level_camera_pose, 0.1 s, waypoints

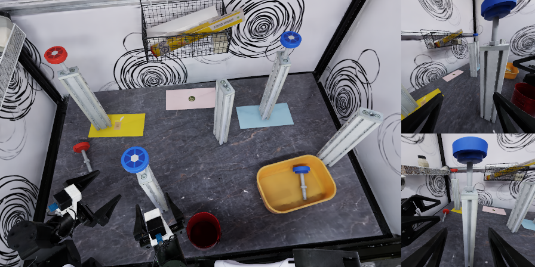R -125 609 153, -39 -2 92, 92 1 39, 69. L -255 623 201, 70 -3 72, 72 9 -69, 89. Camera 865, -1 87 50, 100 1 0
R469652288461498592592501539069 L436656300570497572572509431089

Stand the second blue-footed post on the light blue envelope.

R469656288461498592592501539069 L435658300569499572572503431090
